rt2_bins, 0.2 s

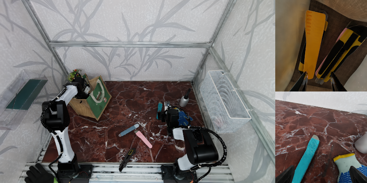R 383 -270 81, 87 0 -48, 7 -99 13, 95. L 455 316 75, 19 -10 -98, 2 -99 11, 39. Camera -120 -62 929, 63 0 -78, 1 -100 0

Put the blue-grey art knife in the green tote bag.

0 128 128 128 128 128 128 0 133 129 153 126 111 133 149
